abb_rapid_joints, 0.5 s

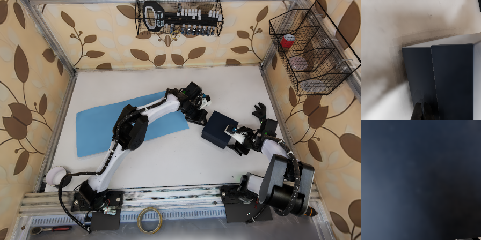R joints -22 69 23 -21 -37 -75, 237 -290 39, 51 45 -73, 80 -55 22, 70. L joints -46 145 122 -44 37 -15, 322 -169 42, -22 -64 -74, -54 -55 64, 0. Camera -140 -21 875, 51 -3 -86, -5 -100 1
T_ROB_R: MoveAbsJ [-22.3,69.2,22.9,-20.9,-37.3,-74.5], vmax, fine, tool0;
T_ROB_R: g_MoveTo 70.0;
T_ROB_L: MoveAbsJ [-46.4,144.7,121.8,-43.9,37.2,-15.3], vmax, fine, tool0;
T_ROB_L: g_MoveTo 0.0;

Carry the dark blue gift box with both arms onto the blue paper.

T_ROB_R: MoveAbsJ [-9.2,63.9,33.5,-27.7,-37.1,-66.9], vmax, fine, tool0;
T_ROB_R: g_MoveTo 70.6;
T_ROB_L: MoveAbsJ [-44.8,132.9,112.1,-42.5,41.0,-16.9], vmax, fine, tool0;
T_ROB_L: g_MoveTo 0.1;
